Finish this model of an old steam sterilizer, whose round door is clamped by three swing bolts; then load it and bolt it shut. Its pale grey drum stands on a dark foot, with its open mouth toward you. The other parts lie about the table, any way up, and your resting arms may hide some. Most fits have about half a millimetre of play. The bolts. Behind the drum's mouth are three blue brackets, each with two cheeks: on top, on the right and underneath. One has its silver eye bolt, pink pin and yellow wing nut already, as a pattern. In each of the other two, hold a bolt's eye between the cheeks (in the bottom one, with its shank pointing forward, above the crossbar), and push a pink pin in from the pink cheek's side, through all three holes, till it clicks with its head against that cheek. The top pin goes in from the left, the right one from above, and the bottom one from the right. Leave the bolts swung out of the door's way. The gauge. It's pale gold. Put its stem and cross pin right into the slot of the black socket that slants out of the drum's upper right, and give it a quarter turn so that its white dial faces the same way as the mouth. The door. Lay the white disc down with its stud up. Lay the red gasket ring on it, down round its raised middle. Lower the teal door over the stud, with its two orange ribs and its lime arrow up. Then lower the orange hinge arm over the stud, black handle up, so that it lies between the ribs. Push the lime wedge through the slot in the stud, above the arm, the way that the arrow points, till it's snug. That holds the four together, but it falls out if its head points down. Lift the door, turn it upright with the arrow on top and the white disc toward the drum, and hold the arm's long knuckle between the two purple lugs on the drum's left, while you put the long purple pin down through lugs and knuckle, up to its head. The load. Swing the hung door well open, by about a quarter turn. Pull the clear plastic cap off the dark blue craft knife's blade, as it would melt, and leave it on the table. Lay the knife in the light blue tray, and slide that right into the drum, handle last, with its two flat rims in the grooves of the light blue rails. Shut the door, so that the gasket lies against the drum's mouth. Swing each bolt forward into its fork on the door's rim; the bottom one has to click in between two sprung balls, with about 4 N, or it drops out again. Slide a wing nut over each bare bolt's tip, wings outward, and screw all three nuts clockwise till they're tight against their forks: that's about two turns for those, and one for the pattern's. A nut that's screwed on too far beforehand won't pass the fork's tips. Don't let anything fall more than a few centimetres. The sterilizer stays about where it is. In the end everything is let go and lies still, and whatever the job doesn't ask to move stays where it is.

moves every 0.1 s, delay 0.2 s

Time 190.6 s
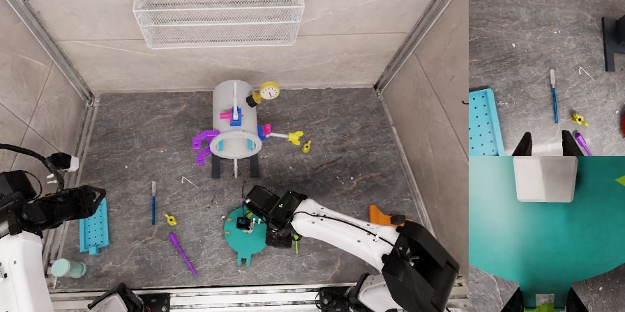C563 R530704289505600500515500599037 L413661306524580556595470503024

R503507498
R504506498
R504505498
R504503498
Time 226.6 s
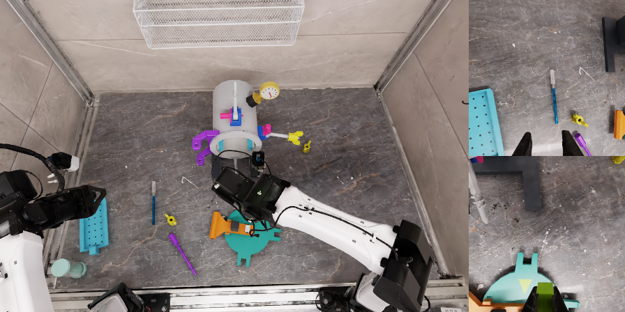C563 R515680312514589543599488493012 L413661306523580556595470504024

R491524501494504507490
R493522499494504506490
R492520499495503506490
R494517499496503505490
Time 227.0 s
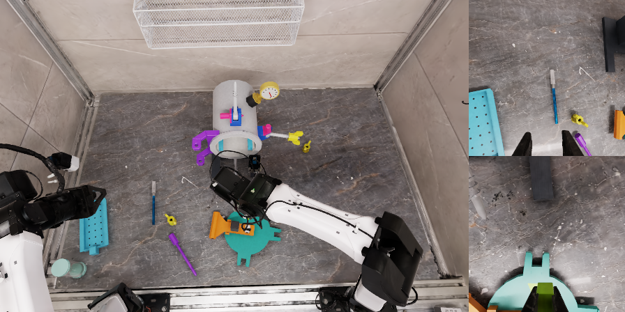C563 R512689312510593537599493491012 L413661306523580556595470504024

R495518498496503504490
R495516499496503504490
R495515499496503504490
R497514499496503503490
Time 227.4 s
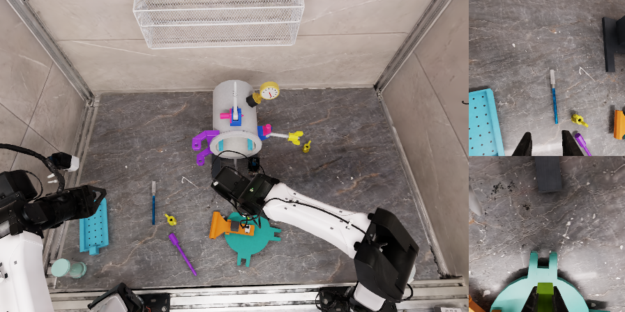C563 R511694311506595532599497490012 L413661306523580556595470504024

R499513498497503503490
R500512498497503502490
R500511498497503502490
R500509499498503501490
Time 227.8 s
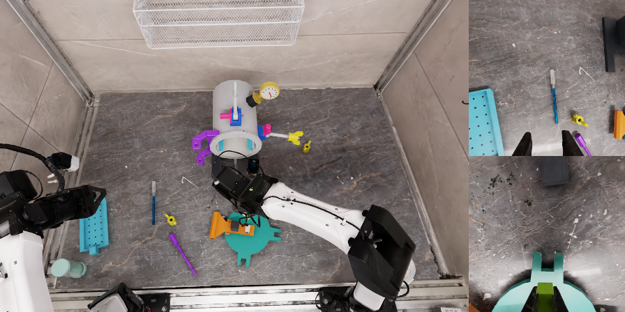C563 R510697311504596529599499489012 L413661306523580556595470504024

R501510498498503501490
R501508498498502500490
R501506499
R501504500
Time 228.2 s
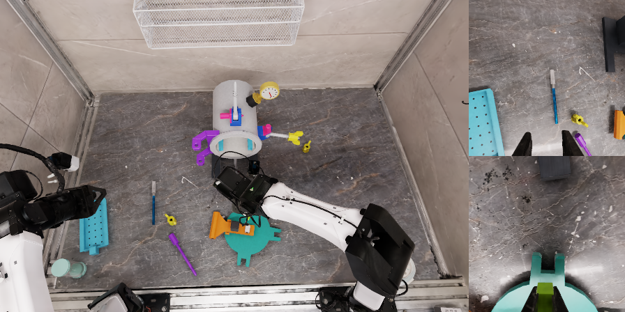C563 R510699311503596527599501489012 L413661306523580556595470504024

R501503500
R501502499
R501502499
R501502499
hold
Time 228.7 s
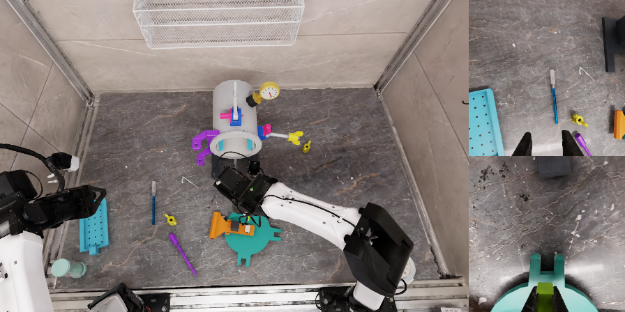C563 R510700311503597526599501488012 L413661306523580556595470504024

hold
hold
hold
R499501499501501500490
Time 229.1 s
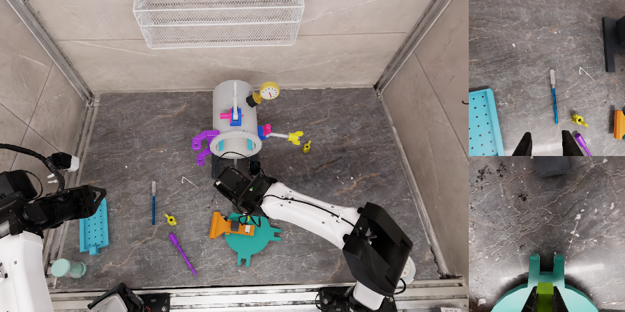C563 R510701311503597526599500487012 L413661306523580556595470504024

R498502499
R498503497502501500490
R499503496
R499502495
R498499496
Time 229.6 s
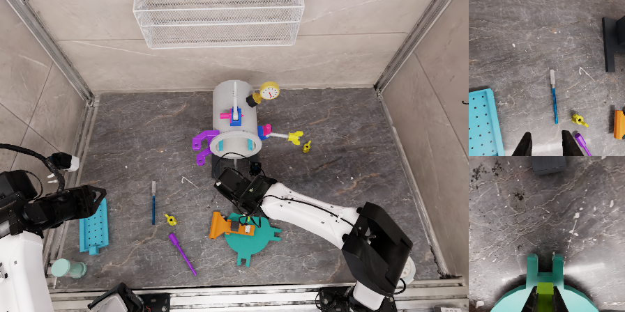C563 R511702310503597525599500485012 L413661306523580556595470504024

R497496499
R497495501503499500490
R498495501503499500490
R498495501
